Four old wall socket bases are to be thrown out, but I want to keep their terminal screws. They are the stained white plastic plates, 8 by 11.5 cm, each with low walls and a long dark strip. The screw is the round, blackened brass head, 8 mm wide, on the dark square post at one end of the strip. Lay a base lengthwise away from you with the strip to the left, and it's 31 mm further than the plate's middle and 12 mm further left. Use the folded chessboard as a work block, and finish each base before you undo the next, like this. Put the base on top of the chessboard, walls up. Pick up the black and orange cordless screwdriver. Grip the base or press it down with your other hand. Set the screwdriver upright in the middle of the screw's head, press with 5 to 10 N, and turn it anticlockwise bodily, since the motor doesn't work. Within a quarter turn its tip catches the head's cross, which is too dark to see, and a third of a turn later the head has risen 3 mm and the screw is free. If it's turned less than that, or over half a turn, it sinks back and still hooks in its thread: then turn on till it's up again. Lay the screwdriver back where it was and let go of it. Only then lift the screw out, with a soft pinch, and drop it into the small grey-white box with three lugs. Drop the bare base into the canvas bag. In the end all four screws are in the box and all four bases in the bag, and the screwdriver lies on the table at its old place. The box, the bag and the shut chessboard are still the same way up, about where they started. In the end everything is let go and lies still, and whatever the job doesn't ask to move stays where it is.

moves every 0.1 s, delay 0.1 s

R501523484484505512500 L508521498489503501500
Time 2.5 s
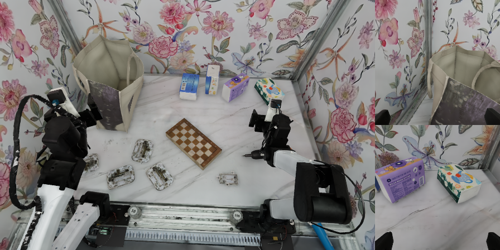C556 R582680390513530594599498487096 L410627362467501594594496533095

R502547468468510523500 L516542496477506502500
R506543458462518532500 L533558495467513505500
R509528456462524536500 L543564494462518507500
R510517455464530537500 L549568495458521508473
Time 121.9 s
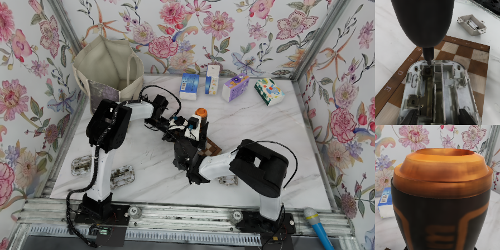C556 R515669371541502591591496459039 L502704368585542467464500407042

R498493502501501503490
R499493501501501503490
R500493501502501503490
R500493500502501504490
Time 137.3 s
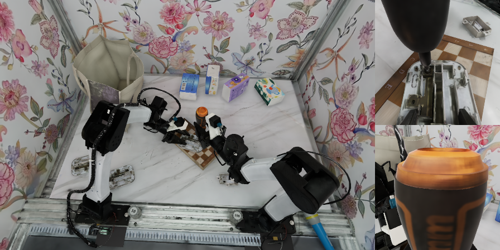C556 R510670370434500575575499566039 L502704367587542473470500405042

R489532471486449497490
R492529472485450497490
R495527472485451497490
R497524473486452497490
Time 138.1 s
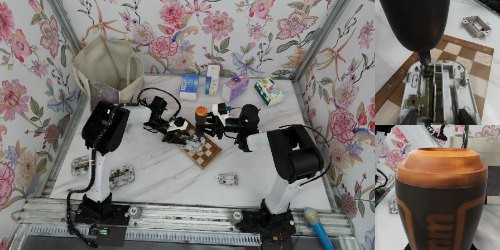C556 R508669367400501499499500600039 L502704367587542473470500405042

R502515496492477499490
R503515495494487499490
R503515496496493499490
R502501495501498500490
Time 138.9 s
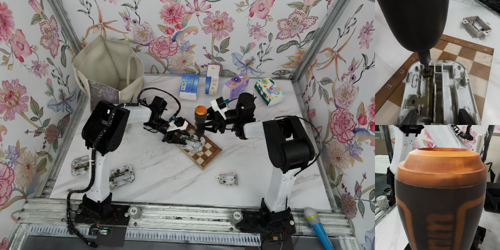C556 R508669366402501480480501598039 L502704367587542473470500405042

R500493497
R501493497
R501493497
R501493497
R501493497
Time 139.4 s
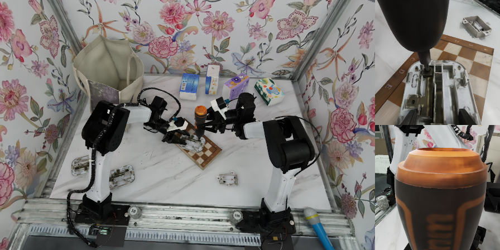C556 R508669366402501480480500598039 L502704367587542473470500405042

R501493497
R501494497
R500494498
R500494499
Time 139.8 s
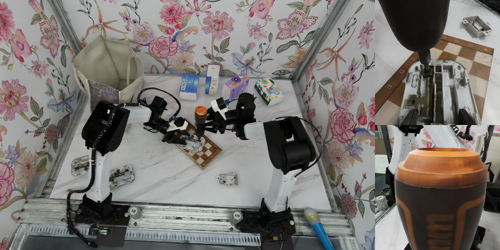C556 R508669365402501481481500598039 L502704367587542473470500405042

R500494499
R501494499
R500494499
R500495499
R500496499
R500497500
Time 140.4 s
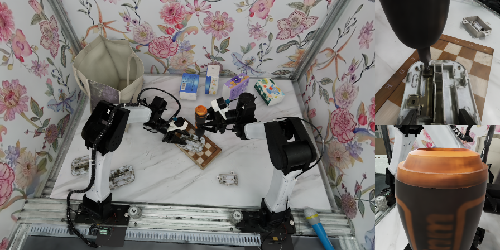C556 R508668365402501481481499598039 L502704367587542473470500405042

R500498500
R500498500
R500498500
hold
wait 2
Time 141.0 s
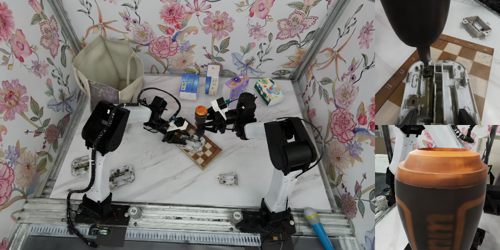C556 R508668365402501480480498598039 L502704367587542473470500405042

hold
R502491506494505499490 L500500500500500500514
R505483511488510497490 L500500500500500500512
R518486509478521495490 L500500499499500500509
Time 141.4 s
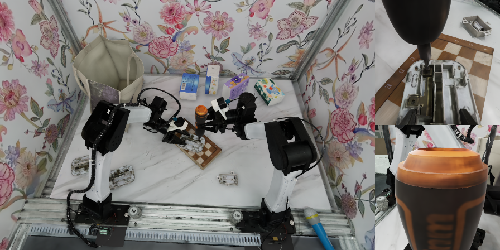C556 R508667365402501481481500598039 L502704367587542472470500405049

R532495507469531493490 L500500499498499501500
R544515502459539491490 L502492497493496505500
R547531502452542491490 L503484494489494509500
R547540502448543491490 L506475494482488518500
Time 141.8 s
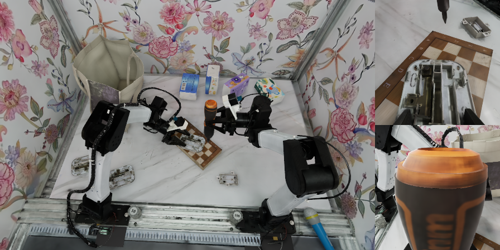C556 R518661364400504509509523597039 L502704367586543472472495404053

R547543501446544492490 L510467495478484525500
R549543500446544493490 L511470500475477533500
R551543498447544493490 L508478503472471540500
R552546497447543494490 L501490502470464545500
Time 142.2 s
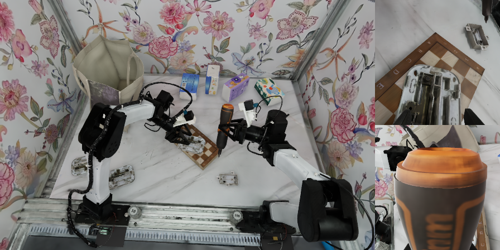C556 R532666362413520545548559565039 L505698365576559474490471405053

R554548495446543494490 L497497501470459548500
R555549494446543495490 L494502501474454550465
R556543494448544494490 L494507501478452551465
R557537494451544493490 L492509502485448551481
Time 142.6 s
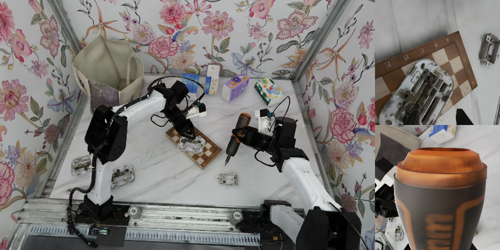C556 R548678361438550560566575505039 L507693365551583480539457419028

R558535493452544492490 L491508503491446551500
R560539490451544491490 L505505508502450541500
R561544487450545490490 L519503514510456531500
R561546482450544488490 L513514508509468523500
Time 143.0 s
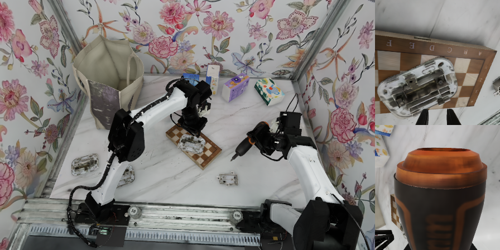C556 R567688361470582549556556439039 L512693367515599494587484452019

R560545479450544487490 L501525502506478518500
R558542480453539486490 L489524500502486513500
R555540481455536486490 L489517505502491508500
R543533482463526488490 L495509508502495504500
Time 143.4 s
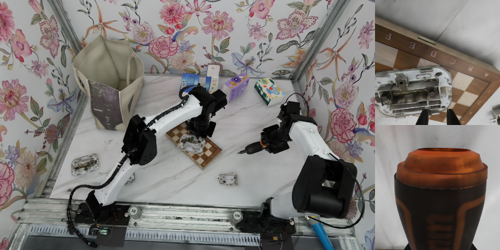C556 R583699359490597520531522407039 L514698365502600499594497465019

R532526482470519490490 L498507508502497502500
R518516480479511494490 L499506507502498502500
R509509480484506496490 L500506507
R505506480487503498490 L500506507
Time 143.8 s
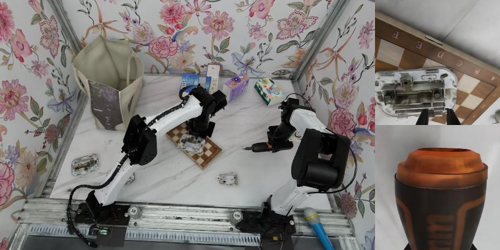C556 R592706360499600501512501401039 L513699365500600500595500468019

R503506481487501498490 L501503505
R503506482488501499490 L501499504
R503506482488500499490 L502497504
R502506483489500499490 L502497503
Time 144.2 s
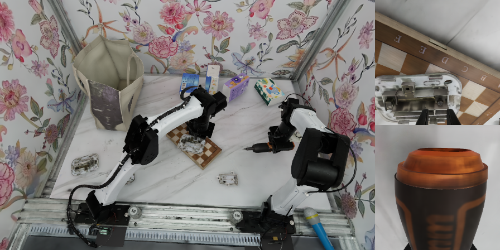C556 R592706359500600498511498401039 L513700366499600501595502469019

R501504486492500500490 L502499501
R501501490495500500490
R500500495
R500500498
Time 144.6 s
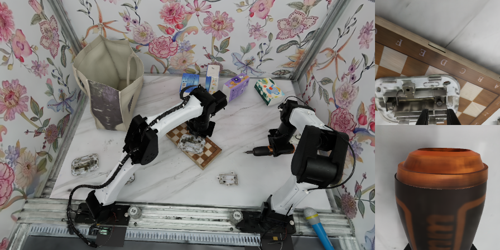C556 R593707355500600491511491401039 L513699367500600502595501469019

hold
hold
hold
R499506502 L500505498500497500500
R499511503502500500490 L501509498500494499500
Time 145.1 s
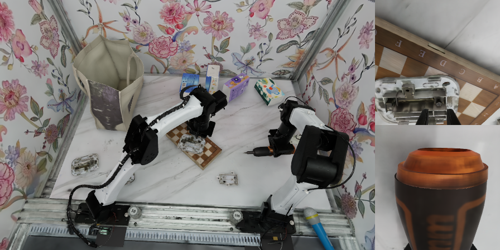C556 R593707355500600490511490401039 L513700367500600502595501469019

R499515502 L501510497500494499500
R498518500 L503504499501496498500
R498518497500500500490 L504498500502498498500
R498517497 L503497499
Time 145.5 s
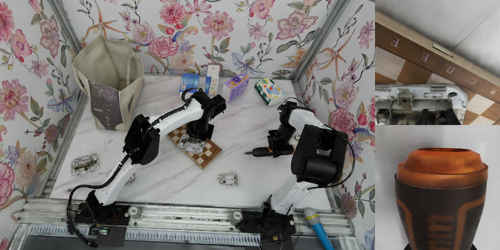C556 R593711355500600491511491401039 L512705366498600500597502474019

R498514497 L503497499
R498512495499500500490 L502497500
R498508496499500500524 L502497500
R498504498500500500524 L502497500
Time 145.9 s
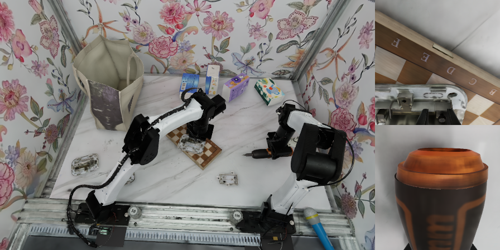C556 R593713355500600490511490401039 L512705366498600500597502474019

R497503494498500501521 L502497499
R497503490497500501500 L502497499
R496493490496500501500 L502497500
R496484491496500501500 L502497500
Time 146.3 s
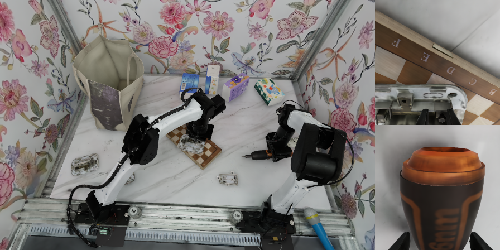C556 R592713354499599489511489401062 L512705366499600501597502475019

R497473497 L501497500
R498466503501500500500 L501497500
R498467505502500500500 L501497500
R498470504503500500500 L501497500
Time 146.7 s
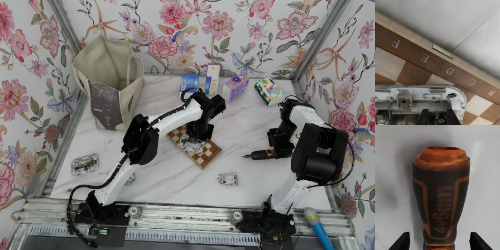C556 R593704356500599489511489401062 L513705367500600502597501475019

R498481500 L499497499
R497491496 L499497499
R496497495 L499498499
R497498496 L499498499
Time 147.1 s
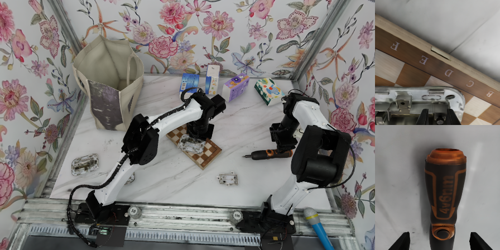C556 R593700357500599489511490401062 L513705367500600502597501475019

R497498497 L499498499
R497498498 L499498499
R497498498 L499498499
R497500498 L499498499
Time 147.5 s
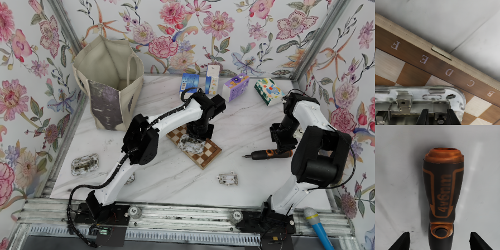C556 R593699357500600491511491401062 L512705367499600501597501475019

R497502497 L500498500
R498503497 L500498500
R498503498 L500498500
L500498500
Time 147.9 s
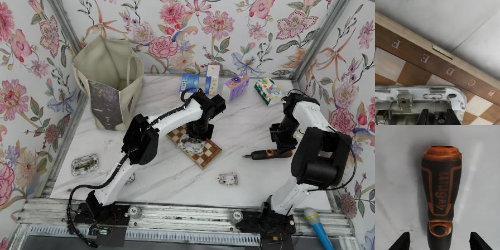C556 R593699356500600490511490401062 L512705367499600501597501475019

L501498500
L501498500
L501498500
L501498501
L501498501
hold
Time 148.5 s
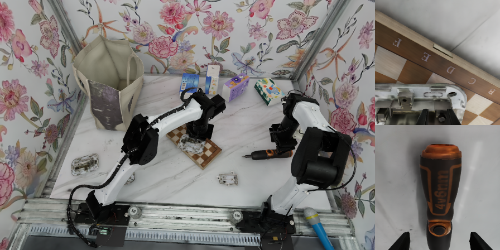C556 R592699356499599490511490401062 L512704366499600501597501475019

hold
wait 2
L502500500
L503500499
L502501499
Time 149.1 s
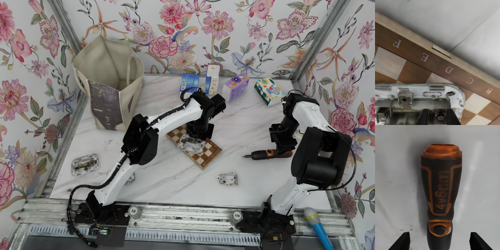C556 R593699356499600490511490401062 L513703367500600502597501475019

L500503498
L499505499
L499505499
L499505499
L499505499498500501488
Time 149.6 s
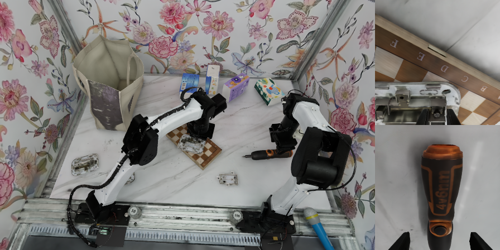C556 R593699356499600490511490401062 L513703367500600502597500474019

L499505499498500501488
L499504499499500501495
L499505500
L499506500
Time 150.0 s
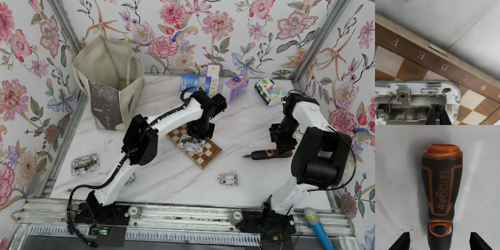C556 R593699356499600490511490401062 L513703366500600502597500474005

L499506500
L499505500
L499505500
L500501500499500500500
L500497500500500499500
L501492500501500498500
L502487500502500497500
L502481500503500496500
L502475501504500495500
L502475501504500495500
L502476501504500495500
L502479501503500496500
L501482501503500496500
L501482501502500496500
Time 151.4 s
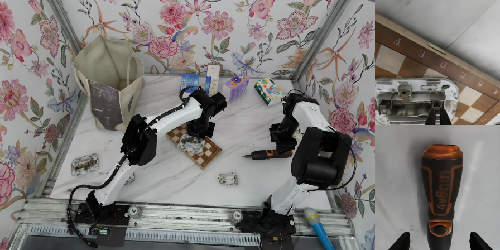C556 R593699356499600490511490401062 L513701367501600503597500474005

L502483500502500496500
L502484500502500497500
L502489500
L501495500
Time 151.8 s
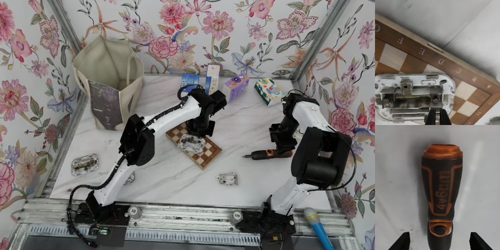C556 R593699356499600490511490401062 L514697367504600505597498474005

hold
hold
hold
R503506502508500500494 L498505499498500502513
R505513504515500501494 L496511498495501505513
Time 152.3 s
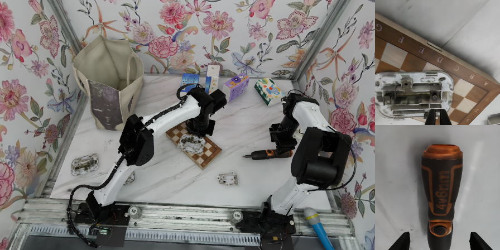C556 R592700356499600491511491401059 L514696367504600505597497474011

R505519505515500501500 L496513497495501505507
R506519512513500500500 L497517497495501506500
R505521516509499499500 L495522496495501506500
R504524513506499500500 L496522497495501506500
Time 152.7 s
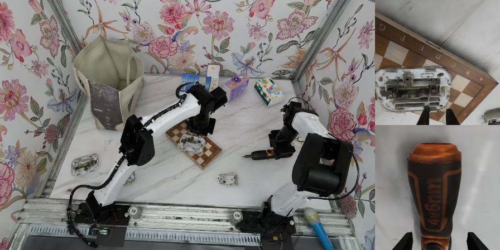C556 R592706355499600500510500400056 L514694366504600504597497474018

R502525507502499500500 L497520498496501505500
R501527502499499501500 L497520498497501504500
R501519501 L498518499497501504500
R502511503 L498511499
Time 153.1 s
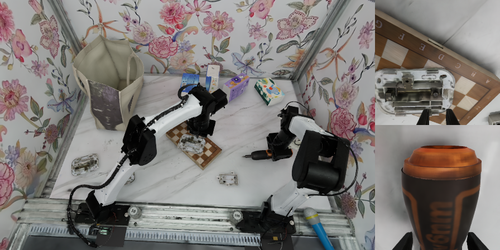C556 R592713355499600500510500400056 L513698366501600502596500474018

R502505504 L499506500
R502504504
R502504503 L500497501
R502504502 L500497501
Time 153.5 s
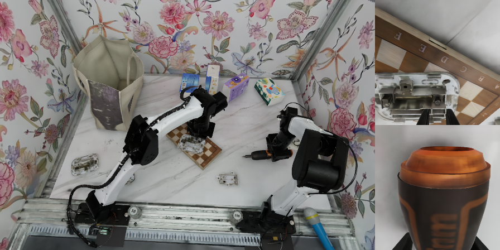C556 R592714355499600501510501400056 L513700366499600500596501473018

R502503501 L500497501
R501501501 L500497501
R501500501501499500460 L500497501
R500500501500500500460 L500497501
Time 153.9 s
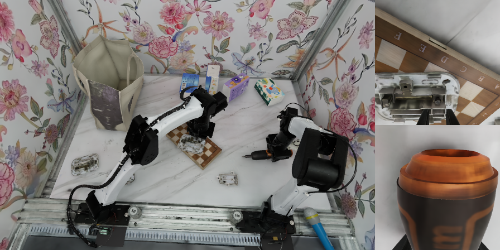C556 R593715355499600500510500401047 L513700366499600500596501473018

R501500502501500500462 L500497500
R501500501501500500462 L500498500
R500500501501500500462 L500498500
R499500496498500500490 L500498501
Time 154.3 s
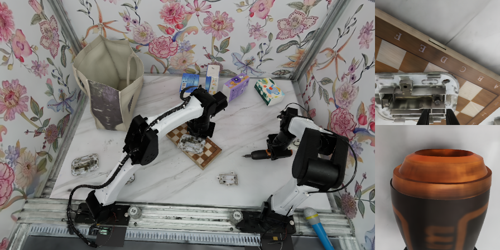C556 R593715355498600500511500401039 L513700366499600500596501473018

R498500491496500501490
R498489491496500501490
R498478492497500501490
R500468495499500500490
R501460503503500499490
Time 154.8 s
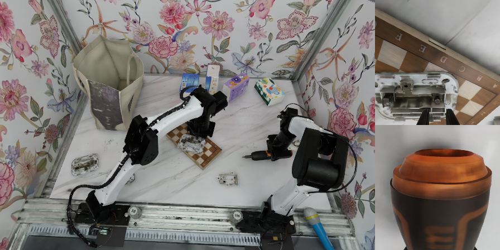C556 R592714354497600497511498401039 L513699366499600501596501473018

R502464507505500499490
R502471505505500499490
R500481501
R500485499
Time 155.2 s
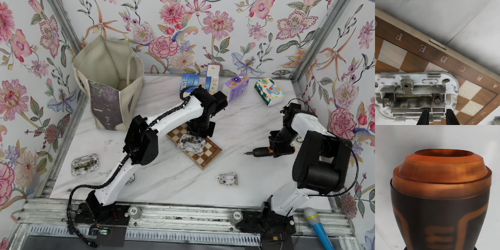C556 R593708355498600499511500401039 L513699366499600501596501473018

R500485500
R500485501
R500486502
R501489503
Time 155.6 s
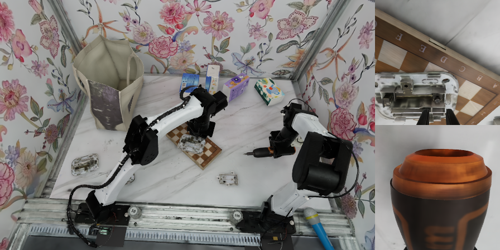C556 R593706355498600500511500401039 L513699366499600501596501473018

R501494502
hold
hold
hold
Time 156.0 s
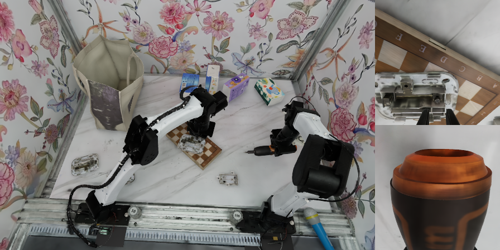C556 R593704355498600501511501401039 L513699366499600501596501473018

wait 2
L510494504504516487500
L520487507507532474500
L512478505510544465500
L507464509515549458500
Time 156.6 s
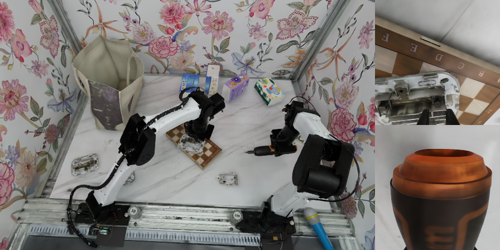C556 R593704355498600501511501401039 L513701364510599498588490454018

L502461509520551456540
L503464508524553455540
L506474505527553456532
L505480502529554456512
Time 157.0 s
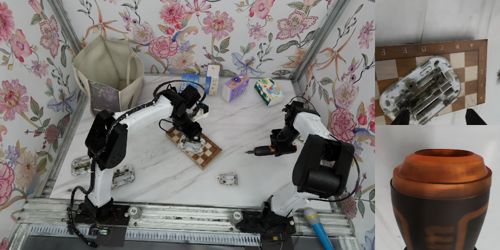C556 R593704355498600501511501401039 L507694365541591498559472424059

L504484501532551455506
L503483501534550453500
L500489500533543454500
L497494500531538455500
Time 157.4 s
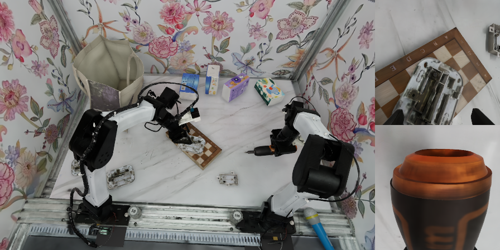C556 R593704355498600501511501401039 L503695366572568488504478403068

L496503499523528463500
L497511498515521470500
L501508496509514479500
L503500494506510485500
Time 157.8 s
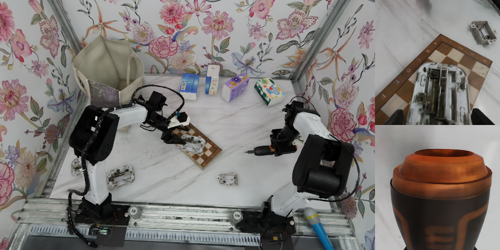C556 R593704355498600501511501401039 L501699367584550481481495402068

L504494494504506489500
L503494495502504491500
L502495495501503492500
L502496495500503493500
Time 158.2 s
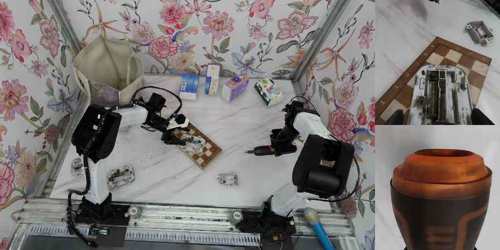C556 R593704355498600501511501401039 L502698366586546479477499403068

L501497496499502494500
L500497498499501496500
hold
hold
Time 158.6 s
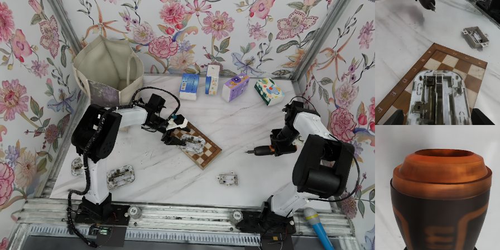C556 R593704355498600501511501401039 L502697365588542478475500403068

hold
hold
hold
R488492506507491501490 L500506501501500500500
R477483512514481503490 L501511502
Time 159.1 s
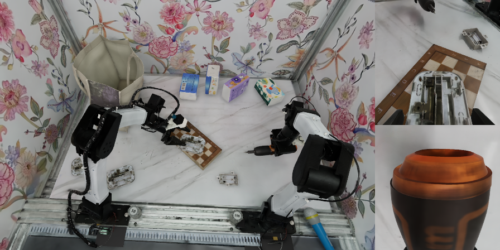C556 R593704355498600502512502401039 L502697365588541477475500403068

R458464516526468503490 L500515502
R443448518536459503490 L500517501
R431435519543452503490 L500516500
R427429522548449502490 L500515500500500501500
